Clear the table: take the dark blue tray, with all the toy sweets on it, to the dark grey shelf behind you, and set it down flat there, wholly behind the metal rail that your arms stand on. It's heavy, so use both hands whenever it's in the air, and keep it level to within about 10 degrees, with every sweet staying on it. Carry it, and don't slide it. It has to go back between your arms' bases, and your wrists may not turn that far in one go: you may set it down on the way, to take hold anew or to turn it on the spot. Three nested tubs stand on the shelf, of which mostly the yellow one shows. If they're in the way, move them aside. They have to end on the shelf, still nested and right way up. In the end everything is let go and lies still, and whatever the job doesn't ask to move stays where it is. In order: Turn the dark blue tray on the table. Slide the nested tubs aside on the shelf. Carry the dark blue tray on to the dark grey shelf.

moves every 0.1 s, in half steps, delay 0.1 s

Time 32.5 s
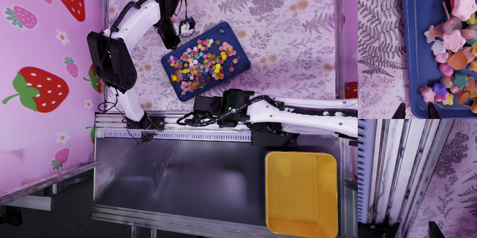C580 R517650255503600500470501596029 L463660335502600498540498408024

R514506578507480504500
R515506574507478504500
R521508577507478504500
R529512591508480503500
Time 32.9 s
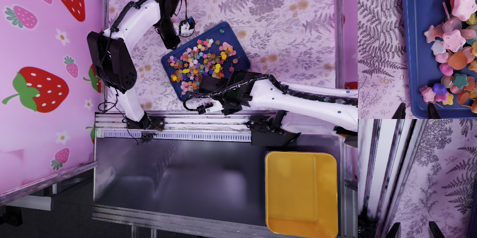C580 R521652266502600499465501594029 L463660335502600498540498408024

R521510574508482503500
R521512571507482502500
R526514577507482502500
R539520590506484500500
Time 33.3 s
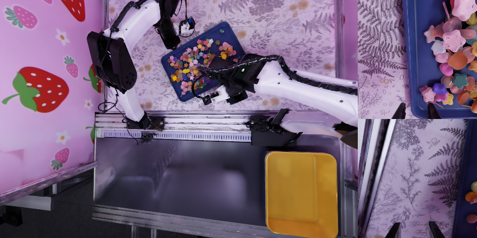C580 R526653278500600500462499593029 L463660335502600498540498408024

R532520572506486497500
R529522569504484496500
R529522569504486496500
R535522574504490496500
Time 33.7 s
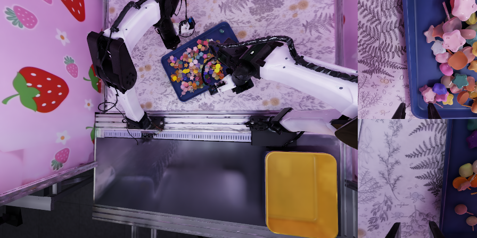C580 R531655286500600500459500591029 L463660335502600498540498408024

R531516573506492497500
R517508556507490499500
R512504550507490499500
R510502551507492499500
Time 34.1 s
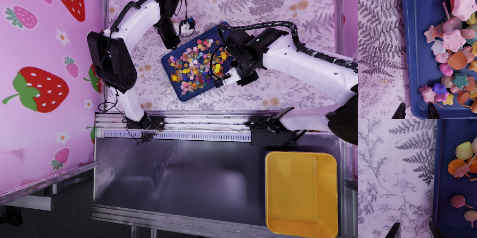C580 R535658293500600499458501591029 L463660335502600498540498408024

R511502553507494499500
R510502548507496499500
R510500543507496499500
R509500541506496497500
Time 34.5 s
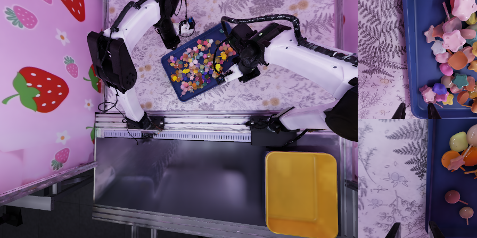C580 R537659296500600500457500590029 L463660335502600498540498408024

R510500543506496497500
R510502543506496497500
R509500538506498497500
R506500533506498497500
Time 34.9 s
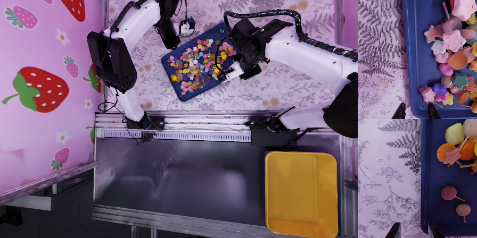C580 R538660298500600500457500590029 L463660335502600498540498408024

R502498528506498497500
R504498527506498497500
R505498526506498497500
R504498527506498497500
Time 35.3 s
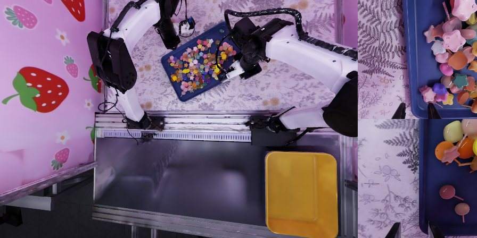C580 R538659299500600500457500590029 L463660335502600498540498408024

R504498521
R502498514
R503500506
R503500503
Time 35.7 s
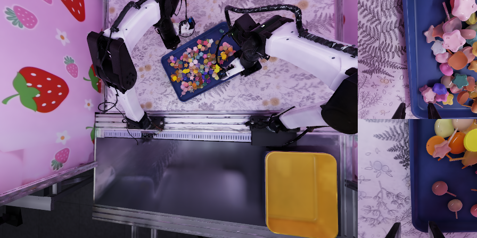C580 R538659302501600502456498590029 L463660335502600498540498408024

hold
hold
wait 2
R485514490 L498514507
R469526479 L495526515500496500500
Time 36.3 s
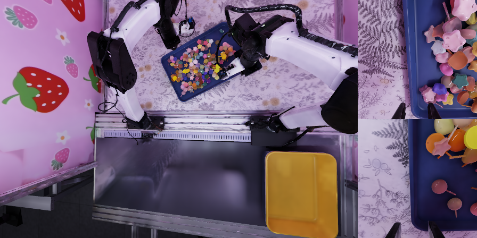C580 R537660302501600503456498590029 L463660336502600498540498408024

R472526480 L495526515
R478538477497504500500 L494542514
R489544480496508498500 L493546513
R491548481496508498500 L494548511500496500500
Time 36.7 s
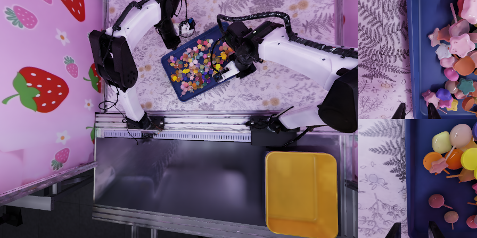C580 R534663301501600503455497589029 L462664337502600498541498409024

R495544483497506500500 L496546510
R495538486 L497540511
R497532489 L497534508
R497524489 L497526508
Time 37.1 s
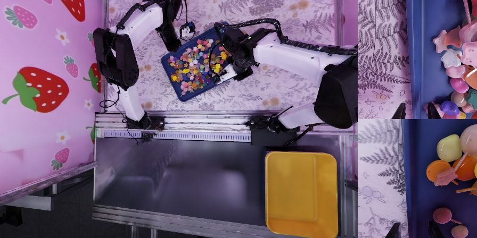C580 R533668300501600503456497590029 L462669337502600498541498409024

R499524487 L496526507
R500524486 L496526507
R502528482 L496530504
R502528482 L496532504
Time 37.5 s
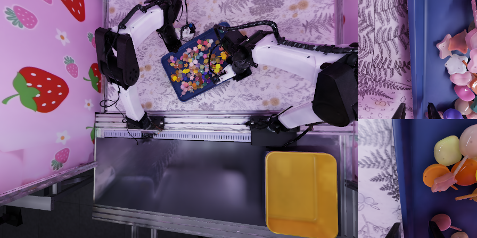C580 R533671301500600504456497590029 L462671337502600499541498409024

R502522482 L496526504
R502516484 L496518504
R502512484 L496514504
R503512483 L494512503
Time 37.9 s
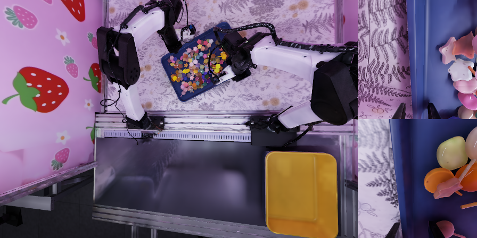C580 R533672301500600504456496590029 L463673337502600499541498409024

R505512482493502498500 L494512503
R503512480493502498500 L493512501
R503510483 L496512501
R502506487 L497508500
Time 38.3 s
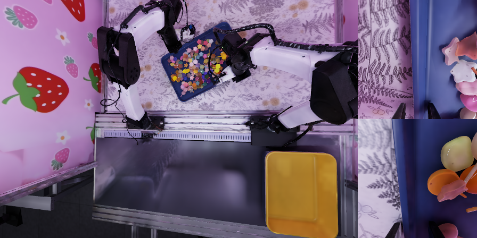C580 R533673300501600503457497590029 L462674338502600499542498409024

R500504489 L499504501
R500504489
R500504489
R500504489497500500472 L500502500500498500476
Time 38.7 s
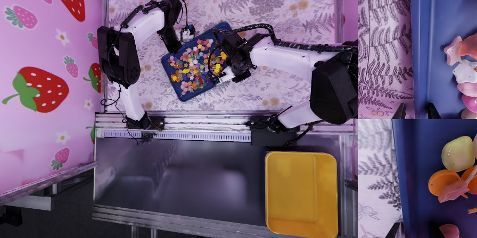C580 R533673300501600503458497591020 L462674337502600498542497409017

R500504489497500500472 L500502500500498500476
R502504490497498500489 L498502504501500501490
R502504490496500501490 L498502504501500501490
R502504490496500501490 L498502504501500501490
